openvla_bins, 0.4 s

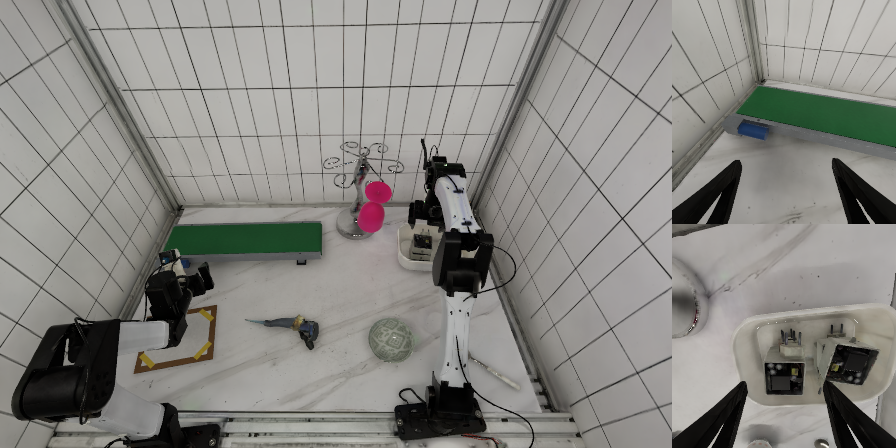R 281 9 971, 5 54 84, 98 13 -14, 78. L -423 135 901, -20 -44 88, 97 -24 10, 94. Camera 860, -2 -67 -74

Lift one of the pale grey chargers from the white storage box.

128 128 128 128 128 128 210 128 128 128 128 128 128 255
